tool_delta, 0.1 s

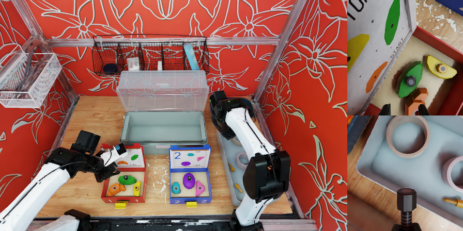R 233 700 491, 30 92 26, 50 7 -86, 9. L -241 730 332, 42 87 24, 52 -2 -85, 29. Camera 877, -1 76 64, 100 1 0

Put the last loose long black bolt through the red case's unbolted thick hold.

R495491477515503490491 L512493452499504503501
